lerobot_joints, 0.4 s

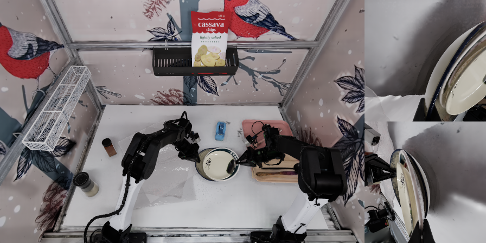R joints -4 105 60 -44 -48 0, 316 -202 67, 7 75 -66, -3 -66 -75, 4. L joints -29 135 100 -49 41 -11, 350 -15 23, -24 -60 -76, -24 -72 65, 6. Camera -120 63 887, 64 0 -77, -1 -100 0
{"right_j1.pos": -4.1, "right_j2.pos": 104.7, "right_j3.pos": 60.3, "right_j4.pos": -43.8, "right_j5.pos": -48.5, "right_j6.pos": 0.5, "right_grip.pos": 5, "left_j1.pos": -29.0, "left_j2.pos": 134.8, "left_j3.pos": 99.9, "left_j4.pos": -49.4, "left_j5.pos": 40.5, "left_j6.pos": -10.9, "left_grip.pos": 7}

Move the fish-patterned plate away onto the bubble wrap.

{"right_j1.pos": -4.2, "right_j2.pos": 104.0, "right_j3.pos": 59.8, "right_j4.pos": -42.7, "right_j5.pos": -49.0, "right_j6.pos": 1.0, "right_grip.pos": 0, "left_j1.pos": -28.6, "left_j2.pos": 134.2, "left_j3.pos": 98.9, "left_j4.pos": -48.0, "left_j5.pos": 41.1, "left_j6.pos": -11.0, "left_grip.pos": 0}
